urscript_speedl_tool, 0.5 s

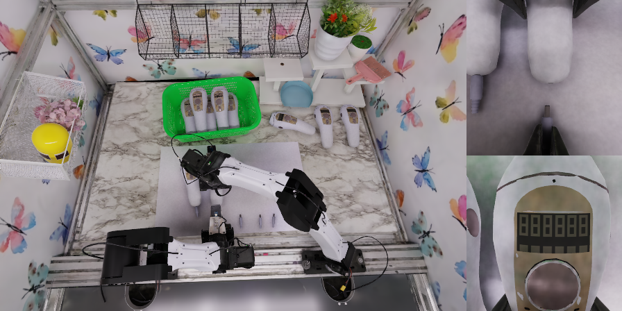R -51 857 313, -2 97 23, 99 -1 11, 57. L -40 877 172, -7 67 74, 100 2 8, 9. Camera 894, 1 90 44, 100 -2 0

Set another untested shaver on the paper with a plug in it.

speedl(in_tool([0.000, 0.000, 0.000, 0.00, 0.00, 0.00]), a=5) # right
rq_move(211) # right
speedl(in_tool([0.008, 0.003, 0.006, 0.01, 0.08, -0.01]), a=5) # left
rq_move(255) # left
